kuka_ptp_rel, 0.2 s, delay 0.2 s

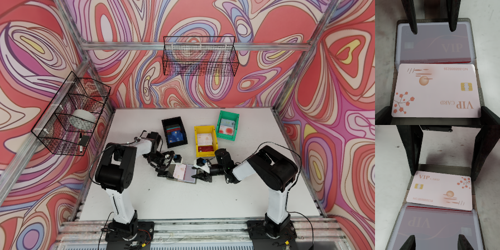R joints 35 113 37 40 -45 -28, 259 23 23, 8 91 -40, 100 -8 2, 43. L joints -14 107 60 -42 41 89, 277 128 26, -14 -64 -76, -98 20 1, 85. Camera -130 61 878, 64 -1 -77, -1 -100 0

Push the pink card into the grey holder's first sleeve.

R: GRIP(44.0)
L: PTP_REL {A1 0.02, A2 0.33, A3 -0.24, A4 0.52, A5 0.02, A6 0.02}
L: GRIP(78.9)
